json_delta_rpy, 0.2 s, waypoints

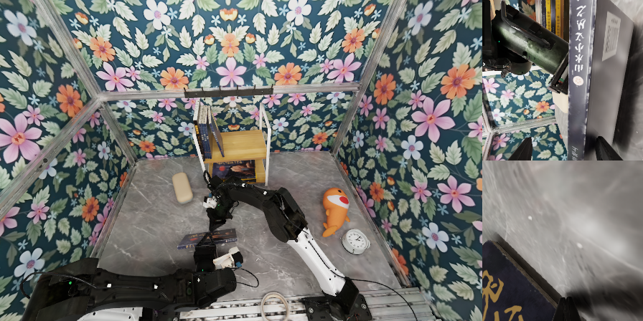R 302 116 13, -36 49 -80, 36 -71 -60, 0. L 199 106 122, 96 -3 -28, -28 -2 -96, 52. Camera -99 0 821, 70 -3 -71, -6 -100 -2

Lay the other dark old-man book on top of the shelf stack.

{"right": {"position": {"x": -7.7, "y": -10.1, "z": -26.6}, "rotation": {"roll": -5.1, "pitch": 0.8, "yaw": -0.1}, "grip": 0.01}, "left": {"position": {"x": 1.2, "y": 5.5, "z": -1.8}, "rotation": {"roll": 0.7, "pitch": -0.4, "yaw": 0.9}, "grip": 0.56}}
